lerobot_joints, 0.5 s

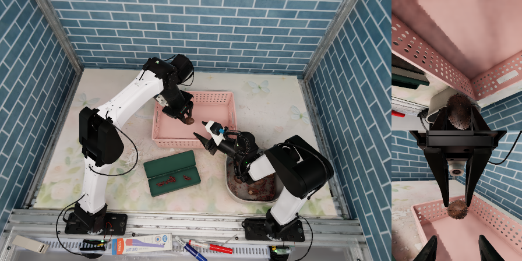R joints 30 100 22 76 -25 -13, 313 -41 149, 58 82 -3, 80 -56 20, 48. L joints -34 123 122 -79 17 -90, 345 12 172, -3 -34 -94, 81 -55 18, 28. Camera -143 -18 877, 53 -1 -85, 3 -100 2
{"right_j1.pos": 30.2, "right_j2.pos": 99.5, "right_j3.pos": 22.0, "right_j4.pos": 75.7, "right_j5.pos": -24.6, "right_j6.pos": -12.5, "right_grip.pos": 52, "left_j1.pos": -33.9, "left_j2.pos": 122.6, "left_j3.pos": 121.9, "left_j4.pos": -79.2, "left_j5.pos": 17.4, "left_j6.pos": -89.5, "left_grip.pos": 30}

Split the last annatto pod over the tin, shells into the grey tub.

{"right_j1.pos": 33.7, "right_j2.pos": 104.7, "right_j3.pos": 30.2, "right_j4.pos": 73.0, "right_j5.pos": -21.3, "right_j6.pos": -12.4, "right_grip.pos": 52, "left_j1.pos": -33.9, "left_j2.pos": 122.6, "left_j3.pos": 121.9, "left_j4.pos": -79.2, "left_j5.pos": 17.4, "left_j6.pos": -89.5, "left_grip.pos": 23}
